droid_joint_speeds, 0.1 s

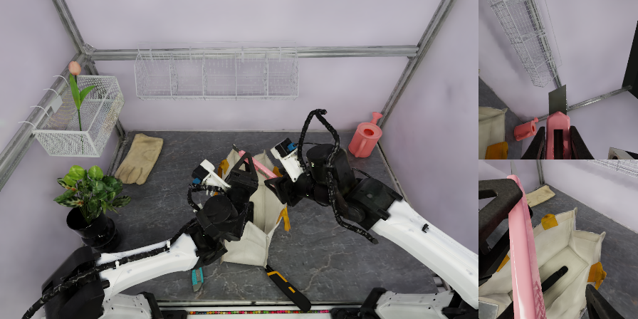R joints 43 73 75 -36 -2 0, 282 -40 305, 60 59 -54, 68 -73 -3, 54. L joints -58 76 46 45 -44 -61, 307 37 349, 96 -22 17, -22 -26 94, 24. Camera -115 59 866, 63 -1 -77, -1 -100 0

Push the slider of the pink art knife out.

[0.00, 0.00, -0.01, -0.04, 0.00, -0.04, 0.41, 0.00, -0.01, 0.00, -0.02, -0.01, 0.00, 1.00]
